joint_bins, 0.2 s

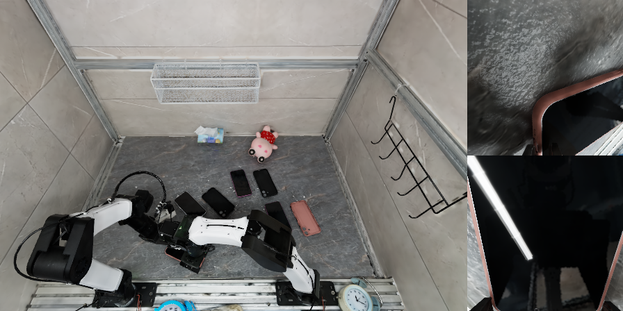R joints 73 120 88 -60 -1 5, 114 63 23, -4 -2 -100, 92 -39 -3, 72. L joints -8 87 40 -52 32 18, 170 195 24, -22 -50 -84, -32 -78 54, 12. Camera -117 -57 888, 64 -1 -77, -1 -100 0

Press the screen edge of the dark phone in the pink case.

128 128 128 128 128 128 200 129 129 128 128 128 129 31
